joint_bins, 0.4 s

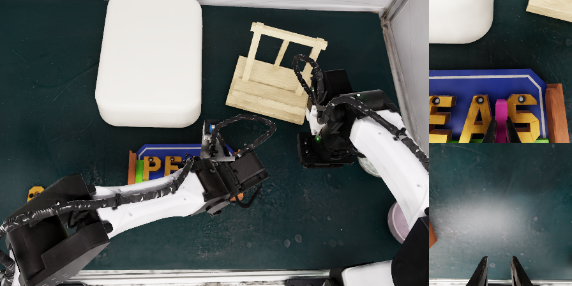R joints 9 90 66 -66 0 8, 264 -263 106, 0 0 -100, 1 -100 0, 26. L joints -63 117 79 -35 -30 -58, 274 -46 53, 57 0 -82, -1 -100 0, 11. Camera -5 5 860, 38 -7 -92, -3 -100 7

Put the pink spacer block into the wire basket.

128 128 128 128 128 128 69 128 115 125 127 128 134 0
